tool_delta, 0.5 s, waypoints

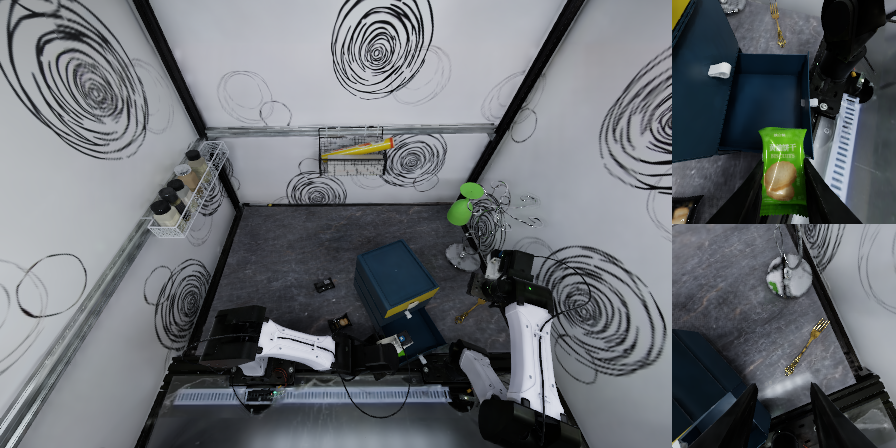R 452 691 323, 18 87 46, 93 0 -37, 55. L 166 789 163, 65 71 27, 39 -1 -92, 39. Camera 893, 0 76 65, 100 0 0

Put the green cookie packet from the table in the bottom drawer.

R500500500500500500499 L523496530501503502498
